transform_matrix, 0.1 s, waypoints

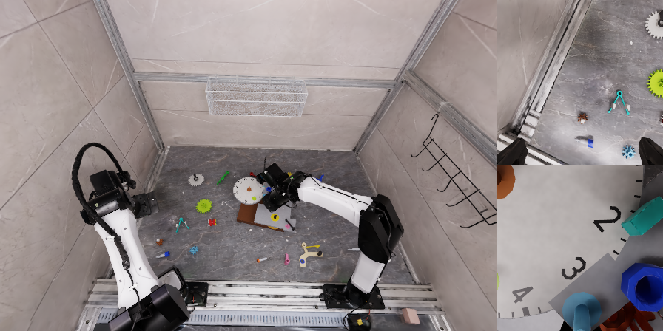R 310 -21 115, 26 20 -94, 61 -80 0, 9. L 205 437 238, 45 21 -87, 40 -91 -1, 94. Camera -119 83 849, 65 -1 -76, 1 -100 3
right matrix: 0.751 0.606 0.262 0.310 0.573 -0.795 0.197 -0.021 0.328 0.002 -0.945 0.115; gripper: 0.009
left matrix: 0.797 0.405 0.448 0.205 0.347 -0.914 0.209 0.437 0.494 -0.012 -0.869 0.238; gripper: 0.094

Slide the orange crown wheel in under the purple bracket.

right matrix: 0.742 0.616 0.264 0.310 0.582 -0.788 0.201 -0.019 0.332 0.004 -0.943 0.115; gripper: 0.018
left matrix: 0.795 0.403 0.452 0.205 0.346 -0.915 0.206 0.437 0.497 -0.007 -0.868 0.237
